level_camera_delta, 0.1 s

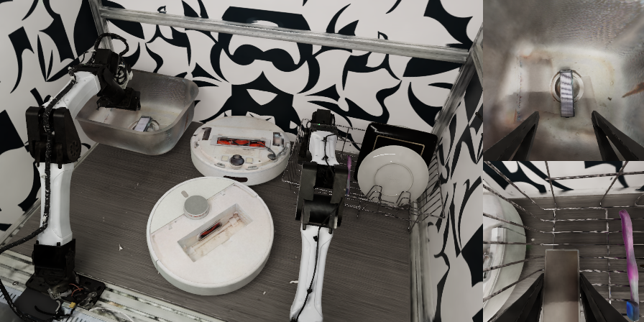R 234 815 839, 10 87 48, 95 6 -30, 47. L -391 716 1019, 9 82 56, 98 2 -18, 74. Camera 892, 0 69 72, 100 0 0

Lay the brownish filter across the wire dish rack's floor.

R509509524507501500489 L503569496482499500501
